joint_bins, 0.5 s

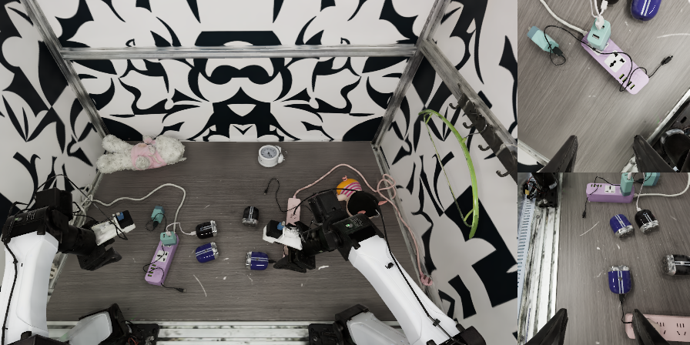R joints 23 60 53 -59 -38 -54, 166 -122 190, 6 69 -72, 100 -9 -1, 62. L joints 21 60 60 -78 17 75, 181 317 175, 24 -24 -94, -82 -56 -7, 49. Camera -132 -67 891, 63 0 -78, 0 -100 0

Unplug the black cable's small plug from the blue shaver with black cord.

done
